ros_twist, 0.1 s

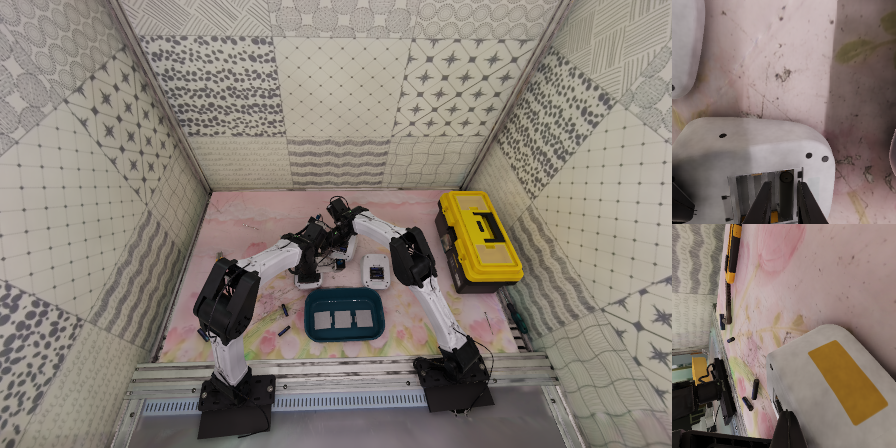R 391 87 64, -28 79 -55, 37 -44 -82, 0. L 321 84 53, 16 -14 -98, -99 4 -17, 18. Camera -110 63 902, 60 -7 -80, -9 -100 2

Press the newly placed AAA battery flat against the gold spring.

right_twist: {linear: {x: 0.000, y: 0.000, z: 0.000}, angular: {x: 0.00, y: 0.00, z: 0.00}}
right_gripper: {position: 0.000}
left_twist: {linear: {x: 0.000, y: 0.000, z: 0.000}, angular: {x: 0.00, y: 0.00, z: 0.00}}
left_gripper: {position: 0.018}
